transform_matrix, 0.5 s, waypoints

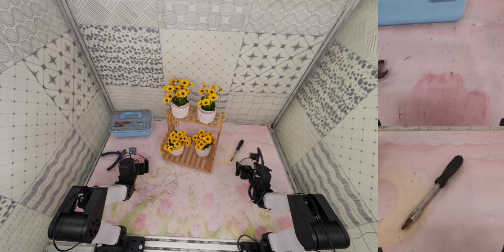R 375 -284 77, 90 1 -43, 1 -100 0, 94. L 370 317 70, 86 11 -49, 10 -99 -5, 94. Camera -59 39 857, 67 0 -75, 4 -100 3
right matrix: 0.434 0.011 0.901 0.375 0.002 -1.000 0.012 -0.284 0.901 -0.003 -0.434 0.077; gripper: 0.094
left matrix: 0.491 0.103 0.865 0.370 0.007 -0.993 0.115 0.317 0.871 -0.050 -0.489 0.070; gripper: 0.094

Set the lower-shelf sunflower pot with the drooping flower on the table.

right matrix: 0.406 0.079 0.910 0.341 0.030 -0.997 0.073 -0.237 0.913 -0.002 -0.407 0.081
left matrix: 0.455 -0.025 0.890 0.367 -0.043 -0.999 -0.006 0.276 0.890 -0.036 -0.455 0.133
